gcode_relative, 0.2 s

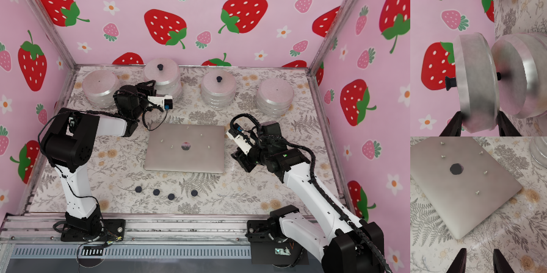R 234 -170 126, 44 48 -76, 74 -68 0, 31. L 524 148 124, 92 -30 -24, -23 7 -97, 41. Camera -144 -49 891, 50 -1 -87, 0 -100 2

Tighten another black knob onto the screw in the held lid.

T1 G91 G1 X-0.2 Y0.2 Z0.7 A0.1 B0.0 C0.2 S30.4
T2 G91 G1 X0.0 Y0.0 Z0.0 A0.0 B0.0 C0.0 S29.5
